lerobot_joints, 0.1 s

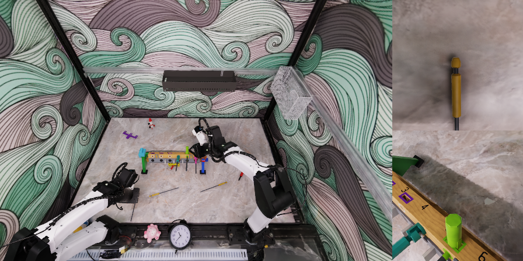R joints 27 94 64 -15 -23 6, 366 -48 164, 42 64 -65, 60 -73 -34, 39. L joints -24 54 26 -46 -6 -23, 165 248 48, 29 -2 -96, -3 -100 1, 22. Camera -134 -53 896, 65 -1 -76, 0 -100 1
{"right_j1.pos": 26.8, "right_j2.pos": 94.1, "right_j3.pos": 64.1, "right_j4.pos": -15.0, "right_j5.pos": -22.8, "right_j6.pos": 5.6, "right_grip.pos": 42, "left_j1.pos": -24.4, "left_j2.pos": 54.3, "left_j3.pos": 25.8, "left_j4.pos": -46.3, "left_j5.pos": -6.0, "left_j6.pos": -22.7, "left_grip.pos": 24}

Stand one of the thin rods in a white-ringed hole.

{"right_j1.pos": 26.8, "right_j2.pos": 94.1, "right_j3.pos": 64.1, "right_j4.pos": -15.0, "right_j5.pos": -22.8, "right_j6.pos": 5.6, "right_grip.pos": 42, "left_j1.pos": -23.7, "left_j2.pos": 56.8, "left_j3.pos": 23.5, "left_j4.pos": -42.2, "left_j5.pos": -5.9, "left_j6.pos": -23.1, "left_grip.pos": 16}
